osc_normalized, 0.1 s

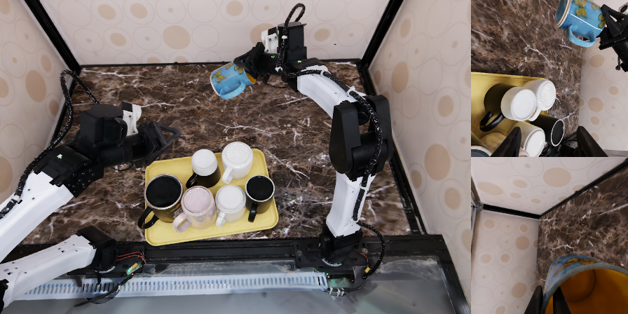R 500 -69 231, 53 76 -37, 5 -46 -88, 11. L 236 110 227, 55 -63 -54, 9 -60 79, 53. Camera -167 -45 821, 51 -1 -86, -3 -100 -1

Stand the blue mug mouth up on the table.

[0.067, -0.084, -0.051, -0.206, -0.042, 0.007, 1.00, -0.095, 0.068, -0.026, 0.134, -0.050, -0.145, -0.15]
